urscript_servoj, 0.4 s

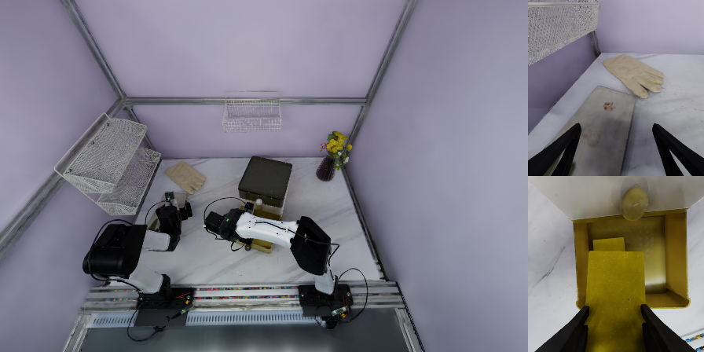R joints 65 111 89 -64 25 86, 222 10 105, 41 -12 -91, -36 -93 -3, 55. L joints -2 92 18 51 -20 -1, 372 344 75, 88 31 -37, 28 -95 -11, 95. Camera -122 -59 891, 63 -2 -77, -2 -100 1
servoj([1.1395, 1.9313, 1.5556, -1.1228, 0.4430, 1.5018]) # right
rq_move(106) # right
servoj([-0.0400, 1.6143, 0.3228, 0.8829, -0.3577, -0.0243]) # left
rq_move(0) # left

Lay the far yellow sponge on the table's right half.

servoj([0.9873, 1.3334, 0.9927, -0.8040, 0.3417, 0.7967]) # right
rq_move(213) # right
